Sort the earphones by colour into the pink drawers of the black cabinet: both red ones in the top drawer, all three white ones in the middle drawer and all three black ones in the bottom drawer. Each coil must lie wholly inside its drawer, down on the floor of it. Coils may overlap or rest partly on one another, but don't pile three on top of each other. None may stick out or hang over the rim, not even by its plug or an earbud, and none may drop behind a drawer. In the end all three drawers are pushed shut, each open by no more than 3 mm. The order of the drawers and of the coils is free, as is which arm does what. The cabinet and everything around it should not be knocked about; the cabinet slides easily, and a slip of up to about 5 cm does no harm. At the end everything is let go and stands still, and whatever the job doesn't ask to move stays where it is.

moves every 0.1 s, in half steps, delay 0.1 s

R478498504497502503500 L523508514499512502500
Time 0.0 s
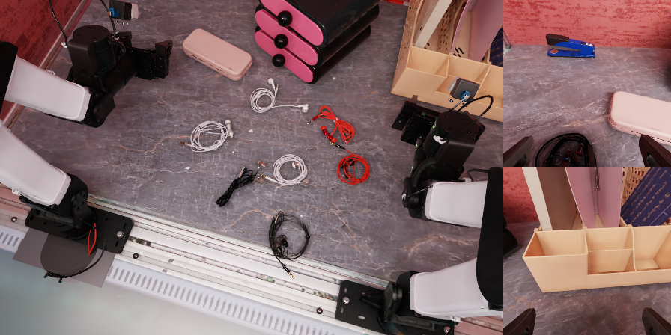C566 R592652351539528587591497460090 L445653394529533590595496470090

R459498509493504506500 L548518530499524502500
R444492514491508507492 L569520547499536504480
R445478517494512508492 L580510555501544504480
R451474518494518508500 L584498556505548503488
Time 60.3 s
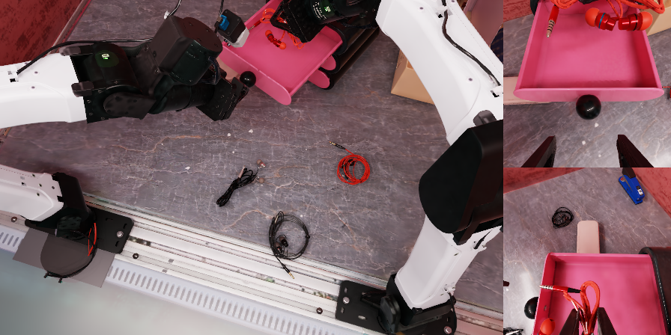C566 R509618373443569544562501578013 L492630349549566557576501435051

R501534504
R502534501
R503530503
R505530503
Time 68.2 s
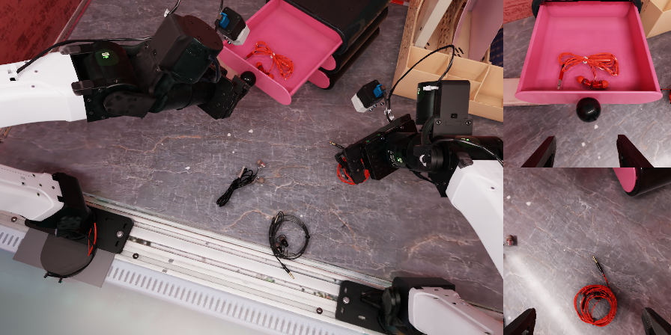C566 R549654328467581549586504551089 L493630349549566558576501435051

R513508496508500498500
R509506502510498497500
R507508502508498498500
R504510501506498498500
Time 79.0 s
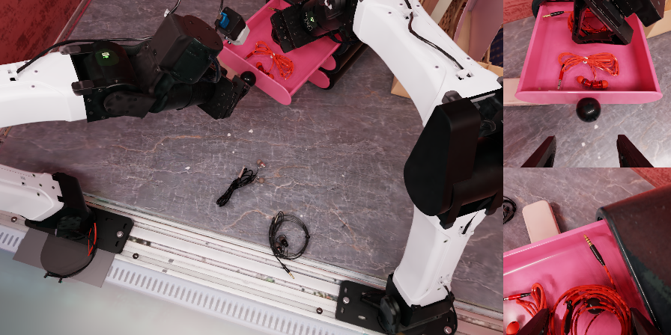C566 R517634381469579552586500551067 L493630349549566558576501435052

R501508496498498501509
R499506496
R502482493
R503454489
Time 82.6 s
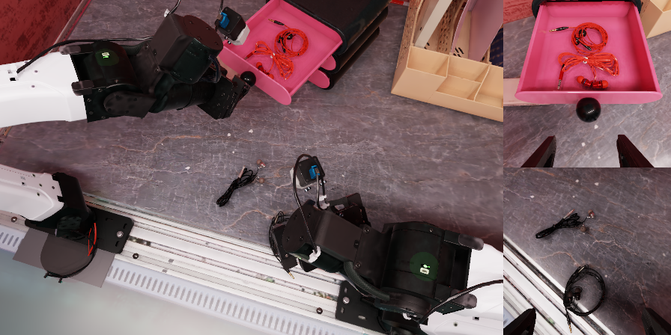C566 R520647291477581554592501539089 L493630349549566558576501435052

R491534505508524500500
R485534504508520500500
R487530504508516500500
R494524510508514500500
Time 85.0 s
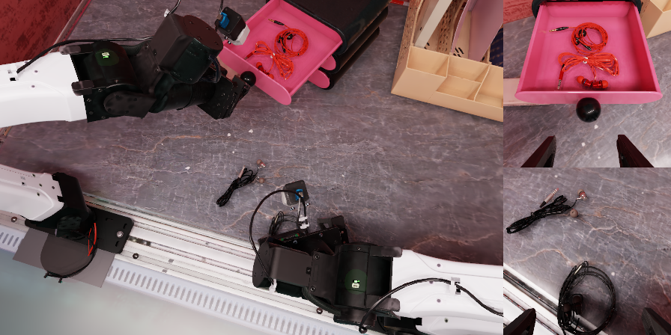C566 R518660291485579559596498528089 L493630349549566558576501435052

hold
hold
hold
L508512508500500500512
L517522516502502499512
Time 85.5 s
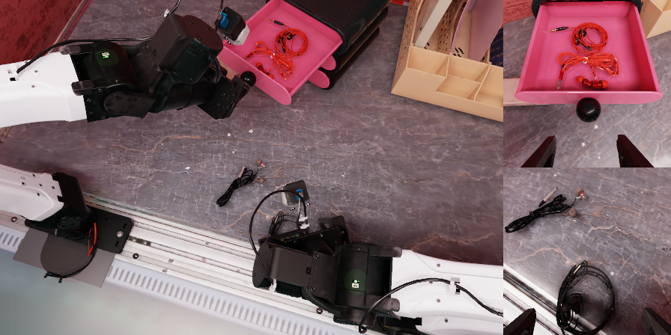C566 R518660291485579559596497528089 L493630349549566558576501435056

L525532522501502498507
L526538526503504497500
L526538526503504497500
L528534527505504495500
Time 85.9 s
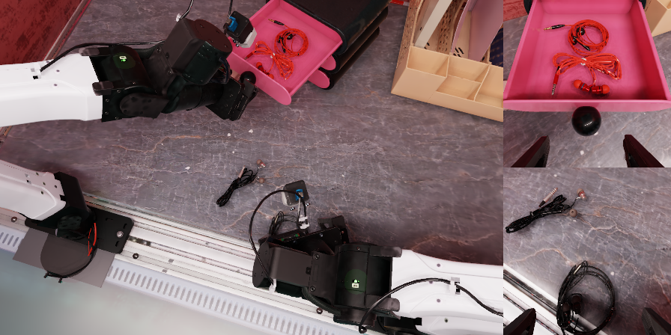C566 R518660291485579559596498528089 L496636353549566558576501435063

L537520535508504492500
L543510544510504491500
L553502556511504489500
L559494563511504489500
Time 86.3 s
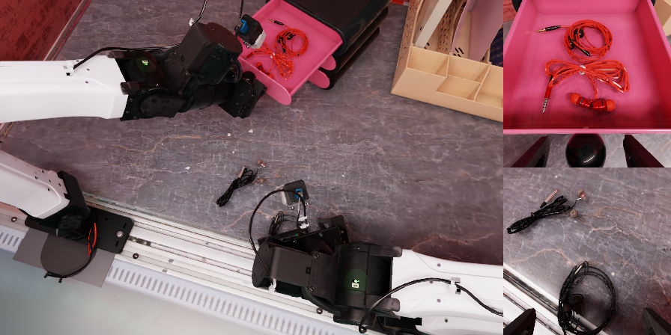C566 R518660291485579560596498528089 L501641358550564559575501434063

L567480569515502486500
L571470569516502483500
L571470569517504481500
L569472570516504481500
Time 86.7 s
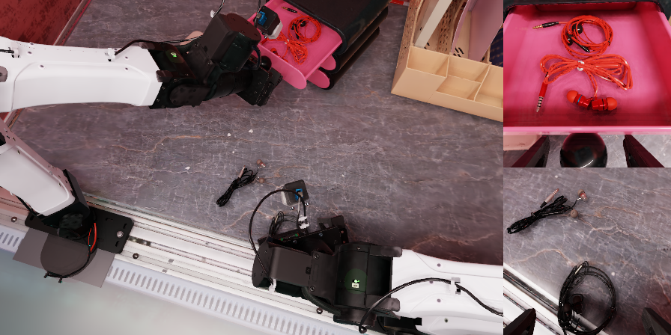C566 R518660291485579559596498528089 L509642368551560561576502435063

L567472571516504483500
L567474571516504483500
L569474568516504483500
L567476569516504483500
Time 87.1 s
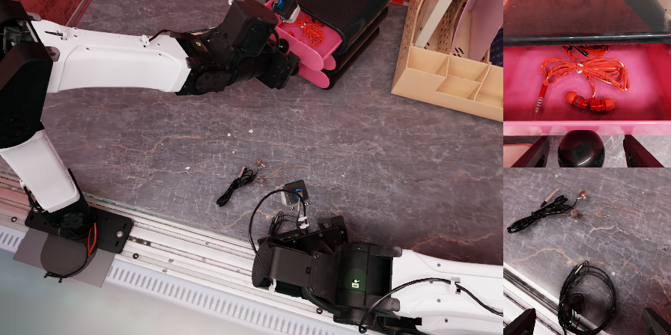C566 R518660291485579559596498528089 L518642378554554564576502435063

L560476560516504483500
L552478554516504483500
R501518502501498502500 L540478539515504486500
R499536502500496500500 L531478531515504486500
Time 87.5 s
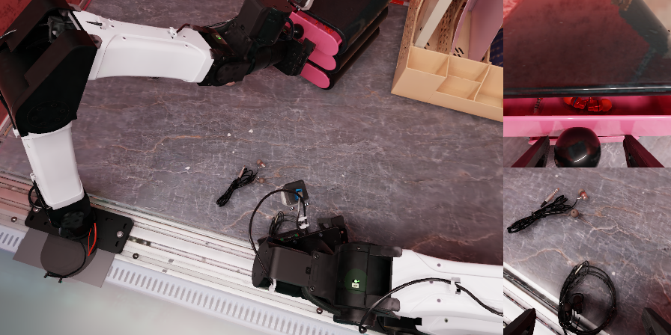C566 R518660291484579559596498528089 L525642386557548567576501435063

R501552504 L525478522515502486500
R505562503 L522478521515502486500
R503554503 L520480521513502486500
R499546502 L518482520511502489500
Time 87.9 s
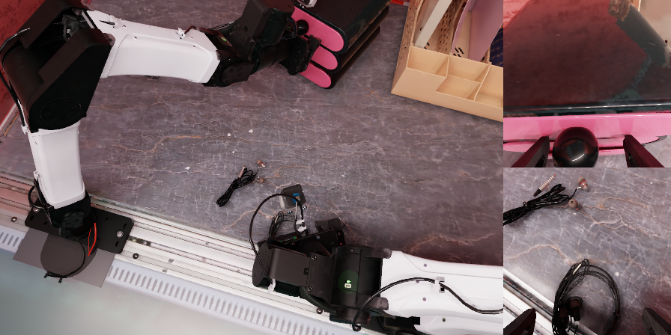C566 R518667291485580559596497529089 L527642387559543568575501434063

R497538503 L516482519510502491500
R501534502 L513484515509502493500
R502530501 L511484516507502494500
R504530501 L511484516507502494500
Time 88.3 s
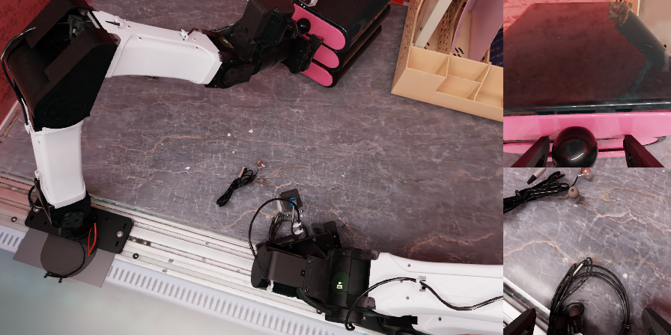C566 R517671292483579559596498529089 L528642388560542569575501434063

R506524500 L493484496507500494500
R508520500 L474484472505500495500
R508514500500500500467 L459506455508500492500
R510514499499500498467 L451524443509500489500
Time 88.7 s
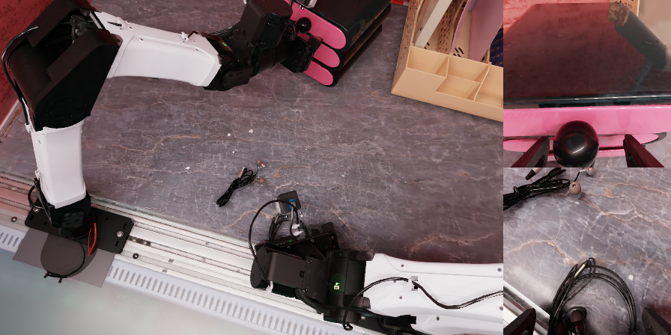C566 R516672292482579559596500529075 L525644386560541569575501434063

R512516499499500498482 L453526444515500486489
R516518498 L460526445518498483489
R516516498 L463520448519498480493
R518512497498498492500 L464514452521496478500
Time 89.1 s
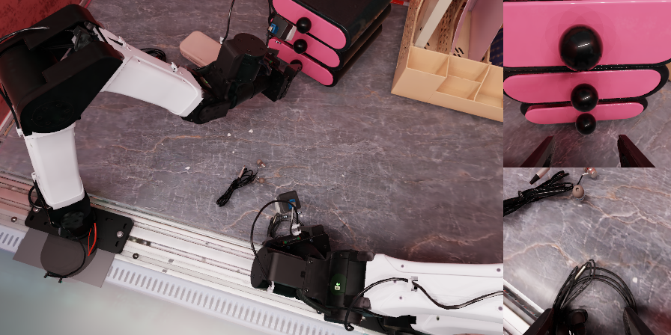C566 R515673292480578560596502529057 L517654377562536570574501433053

R520490497498498492500 L468524459521496478500
R521474494497498490500 L472538466518496483500
R517468495498500492500 L478536475515496487500
R505454496499500496507 L491512490512496490500
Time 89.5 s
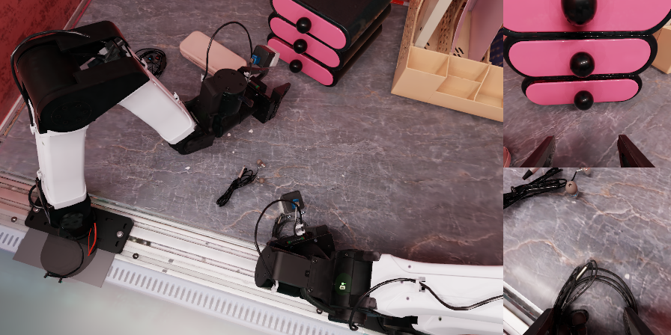C566 R519672291483580558595498530057 L513662372564527572575501434053

R494444500502500501507 L502488501508496492500
R488438501504500505500 L505486505505498495500
R488444501504500507500 L506496507
R488450503504502507500 L504506505
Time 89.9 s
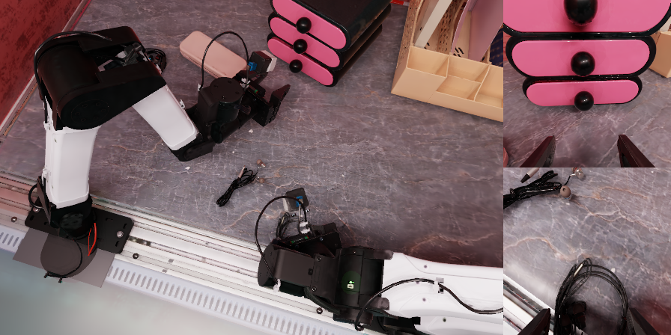C566 R520667291485581557595496530063 L514659373565520574575500434053

R487454504504502507500 L502514501
R485454504505500509500 L500516500
R481452505505500509500 L500514500
R481450505505500511500 L501514502
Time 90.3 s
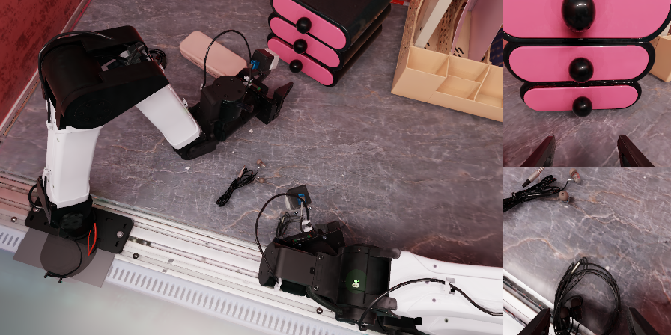C566 R521665291487581557595495530063 L515659373565519574575500434053

R479454506505500511500 L499514502
R481462505505500511500 L496518501497498505500
R481466505505500509500 L494520500498498507500
R481468505505500511500 L493520498498498507500
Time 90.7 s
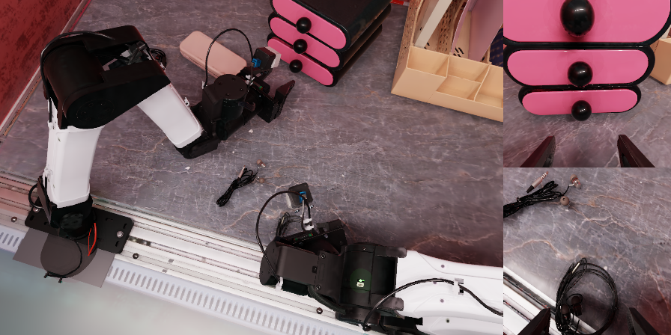C566 R522663291487581557595494530063 L516659374565519574575500434053

R477468506505500511500 L493516498497498505500
R477468506505500511500 L495512497
R479472506505500511500 L495512497
R488482503504502507500 L495512497
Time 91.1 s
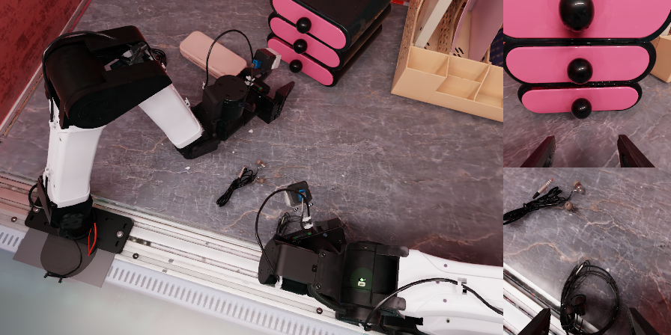C566 R519660291484580558595497530063 L516659374565519574575500434053

R494492502 L495512497
R497496503 L495512497
L495510497
L497510497
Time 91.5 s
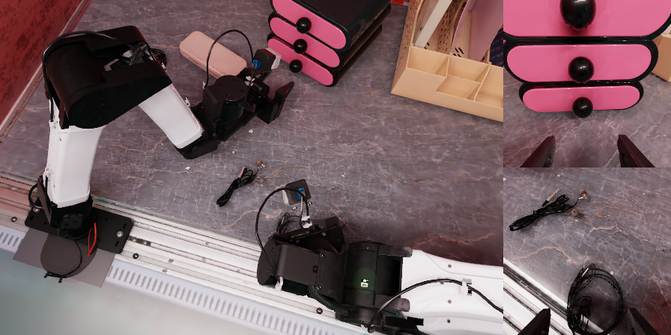C566 R519659291483579559595498530063 L516660374564520574576501435053

L497508497
L498506499
hold
hold
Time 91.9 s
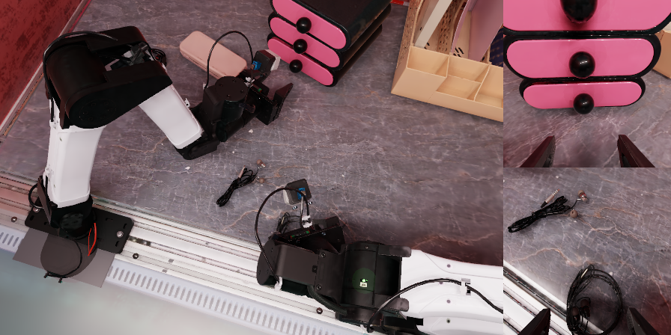C566 R519659291484579559596498529063 L515661374564521574576501435053

hold
hold
R504508501500506500527 L512504513
R509516502500512500527 L522510527
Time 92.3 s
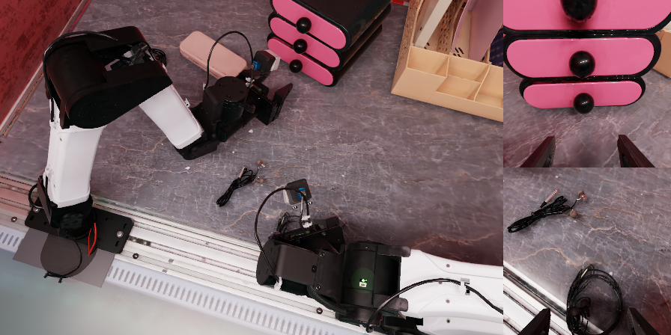C566 R519659291484579559596498529075 L515662374563522574576501435053

R513528503500518500514 L537514544
R515538502500520500500 L545510556
R515546500500516500500 L546510562
R516552500500510500500 L550512559
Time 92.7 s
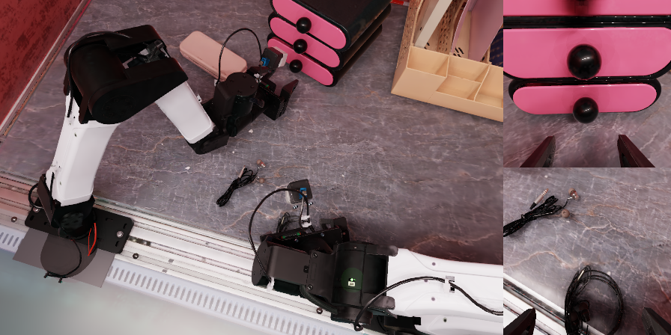C566 R520662292489579560598498520089 L521665381562522576577501437053

R512550499 L542512546
R508548500 L534508534
R506542500 L522500519500504500487
R506538498 L515494510502504499487
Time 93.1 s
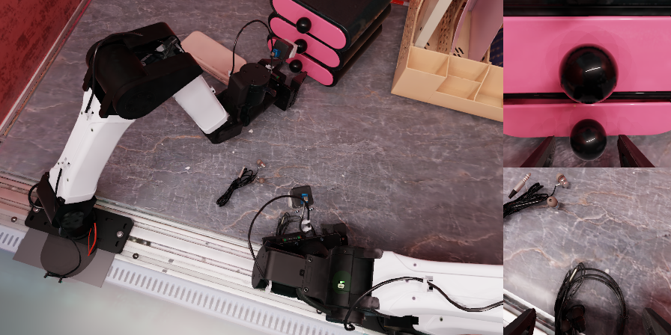C566 R521669292490579560598498518089 L525669387562522576577500437047

R506534498 L512492507502504499475
R508532498 L510490506502504499481
R510530497 L510490507502504499489
R512528497 L510490507502504499492
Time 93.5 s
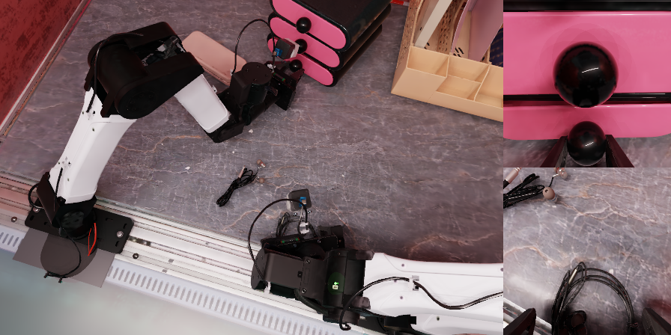C566 R520672292490579560598499518089 L525669387562523575577500436030

R512524497 L504492499497504503493
R512522497 L497492490493504506493
R512518497 L482494472489502511490
R513518496 L469494455483502515490
